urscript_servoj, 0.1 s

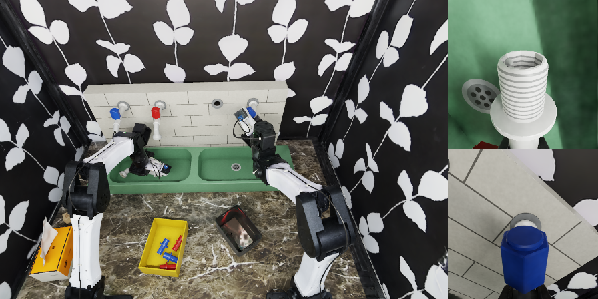R joints 18 100 69 25 17 -37, 530 -196 294, 100 -1 -10, 5 -78 62, 21. L joints -9 131 109 -55 -5 97, 490 245 55, 21 5 -98, -95 25 -19, 18. Camera -143 -71 889, 67 -1 -74, -1 -100 0
servoj([0.3180, 1.7396, 1.1975, 0.4427, 0.2971, -0.6526]) # right
rq_move(199) # right
servoj([-0.1558, 2.2928, 1.8966, -0.9676, -0.0823, 1.6885]) # left
rq_move(206) # left

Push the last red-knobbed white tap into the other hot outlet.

servoj([0.3066, 1.7626, 1.2213, 0.4417, 0.2692, -0.5770]) # right
rq_move(255) # right
servoj([-0.1598, 2.1364, 1.8383, -1.0236, -0.0311, 1.6399]) # left
rq_move(255) # left
